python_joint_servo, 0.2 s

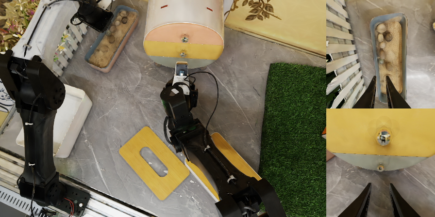R joints 47 130 83 16 26 14, 460 80 65, 85 27 -46, 31 -95 3, 40. L joints 8 143 141 -73 -1 19, 535 386 99, 26 6 -96, -16 -98 -11, 20. Camera 162 13 742, 27 12 -96, 37 -93 -1
right.servo_j([0.821, 2.272, 1.442, 0.282, 0.455, 0.237])
right.gripper.move(0.040)
left.servo_j([0.136, 2.489, 2.460, -1.274, -0.019, 0.329])
left.gripper.move(0.020)

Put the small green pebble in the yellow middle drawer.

right.servo_j([0.832, 2.178, 1.447, 0.218, 0.480, 0.255])
left.servo_j([0.136, 2.479, 2.445, -1.273, -0.016, 0.335])
left.gripper.move(0.019)
